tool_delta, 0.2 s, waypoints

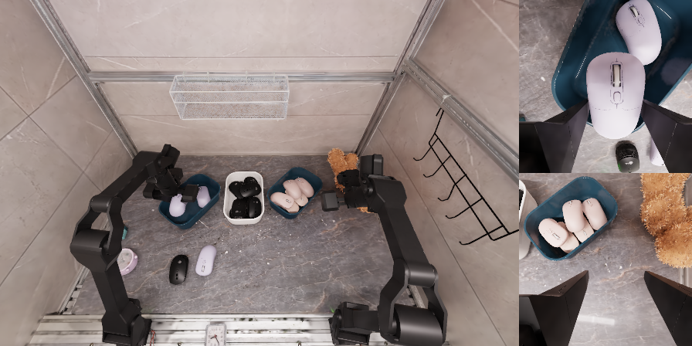R 281 608 393, -5 88 47, 99 0 11, 65. L -312 692 444, 1 100 7, 99 0 -11, 53. Camera 803, 0 76 65, 100 0 0

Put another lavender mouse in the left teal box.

R499501500500499499501 L499501554500501500490
